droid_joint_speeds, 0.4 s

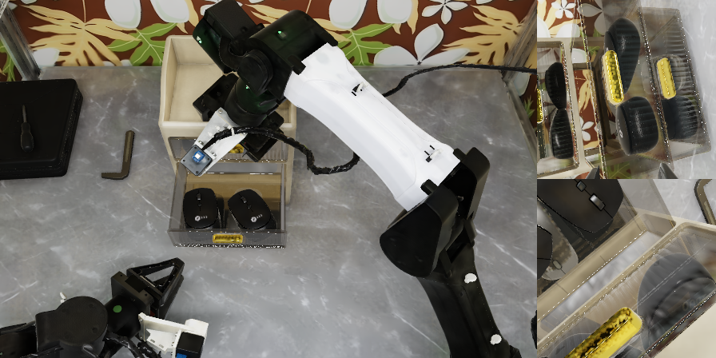R joints 46 128 143 -80 -1 -99, 343 64 228, 27 32 -91, 52 74 42, 76. L joints -69 6 7 -21 -32 79, 155 140 139, 77 -57 -29, -24 17 -96, 32. Camera -125 4 779, 57 0 -82, 0 -100 0

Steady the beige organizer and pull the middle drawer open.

[-0.03, 0.01, 0.00, 0.07, -0.01, -0.02, 0.21, 1.40, 0.69, -0.14, 0.50, 1.74, 0.63, 0.84]
